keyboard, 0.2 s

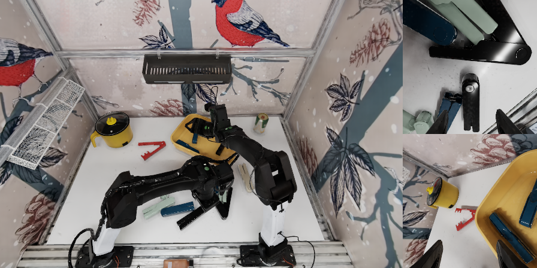R -41 671 607, -71 47 52, 67 70 27, 59. L 15 783 303, 2 100 1, 56 0 -83, 51. Camera 869, 0 76 65, 100 0 0

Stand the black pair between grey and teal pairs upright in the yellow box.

R> a1 L> x1
